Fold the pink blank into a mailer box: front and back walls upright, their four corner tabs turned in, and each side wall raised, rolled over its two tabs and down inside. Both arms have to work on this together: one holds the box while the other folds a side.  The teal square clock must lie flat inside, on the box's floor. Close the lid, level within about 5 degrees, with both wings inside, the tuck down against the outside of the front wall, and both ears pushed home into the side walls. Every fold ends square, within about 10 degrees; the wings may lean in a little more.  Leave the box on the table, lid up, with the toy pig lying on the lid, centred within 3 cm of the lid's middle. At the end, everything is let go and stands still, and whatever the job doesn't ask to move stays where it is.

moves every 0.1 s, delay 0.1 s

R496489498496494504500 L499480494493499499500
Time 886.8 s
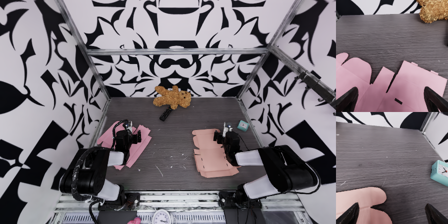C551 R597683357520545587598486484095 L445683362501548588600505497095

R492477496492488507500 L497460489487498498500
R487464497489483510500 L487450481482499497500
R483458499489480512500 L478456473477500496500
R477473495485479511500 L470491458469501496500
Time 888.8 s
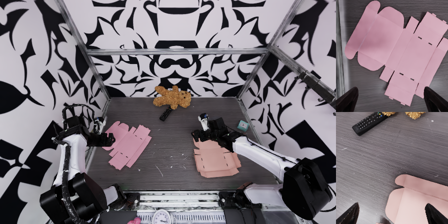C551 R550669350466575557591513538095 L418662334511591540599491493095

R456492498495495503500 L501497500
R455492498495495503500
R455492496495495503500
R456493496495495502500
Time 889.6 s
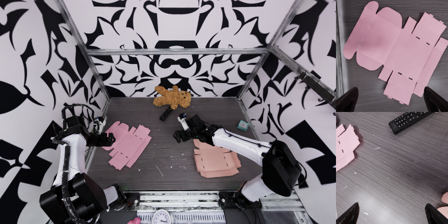C551 R521669348457579543585519550095 L419661334512591540599490492095

R454495492493493503500
R453494492493493503500
R452494491493492503500
R453495490492492503500
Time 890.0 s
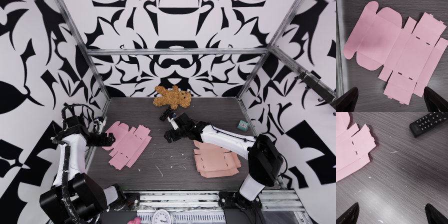C551 R505669347452581535580523555095 L419661334512591540599490492095

R456496490492492503500
R469496491493494502500
R474496491494495502500
R477495492495496502500
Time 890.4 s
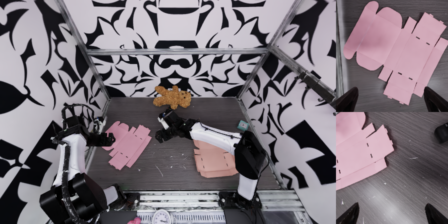C551 R495670346449582528576527559095 L419661334512591540599490492095

R476495493495496502500
R477495492495496502500
R481496492496496502500
R484496493496497502500
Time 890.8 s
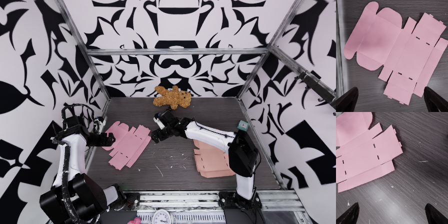C551 R489670345448582525574529560095 L419661334512591540599490492095

R486495494496497502500
R485494495497497502500
R485494494497497502500
R486495493497497502500
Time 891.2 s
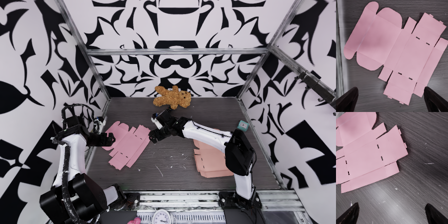C551 R486670345447582523573530561095 L419661334512591540599490492095

R489495493497497502500
R492495495497498501500
R494495496498498501500
R494494496
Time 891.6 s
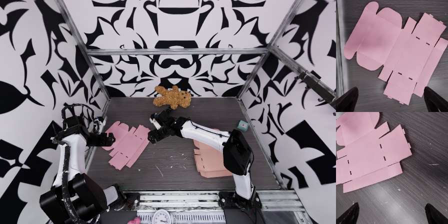C551 R484670344447582521573531562095 L419661334512591540599490492095

R495495496
R495495496
R495496496
R496497497
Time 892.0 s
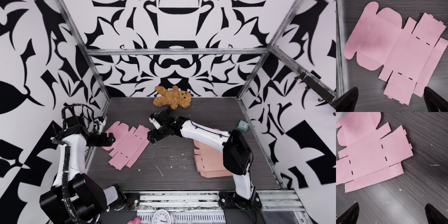C551 R484669344447582520572532562095 L419661334512591540599490492095

R498500498
hold
hold
hold
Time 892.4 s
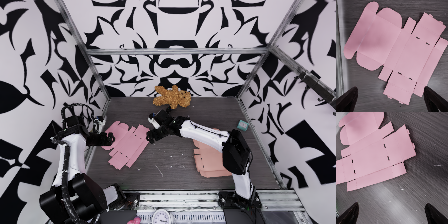C551 R483669343446582519571532562095 L419661334512591540599491492095

hold
R495506513497499506495
R490513525495497511495
R487516529494496513494
R486516537494495516494
R482511537495493519494
